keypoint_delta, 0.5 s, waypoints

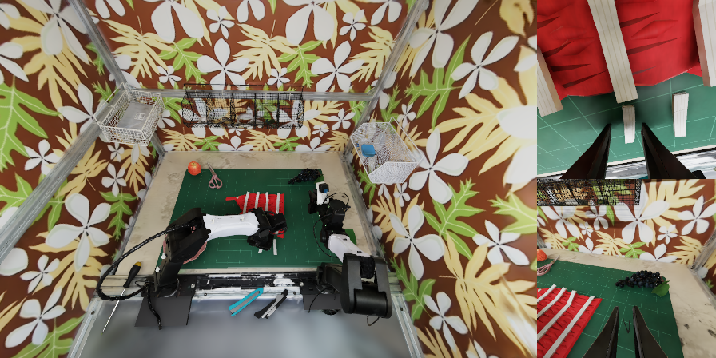R 214 724 468, -25 21 94, 97 0 26, 20. L -15 863 275, 0 100 -1, 95 0 -30, 36. Camera 880, 2 80 60, 100 -2 0

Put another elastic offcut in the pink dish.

R501500500504499502495499499 L505501498496501505505500502
